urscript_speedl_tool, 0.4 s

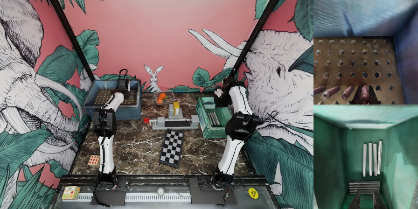R 436 706 567, 2 98 17, 100 -2 2, 18. L -225 744 725, -1 72 69, 100 1 1, 11. Camera 879, 0 77 64, 100 0 0

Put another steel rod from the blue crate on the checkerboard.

speedl(in_tool([0.000, -0.151, -0.033, 0.09, 0.05, -0.90]), a=5) # right
rq_move(208) # right
speedl(in_tool([0.142, 0.000, -0.143, -0.01, 0.18, -0.01]), a=5) # left
rq_move(229) # left
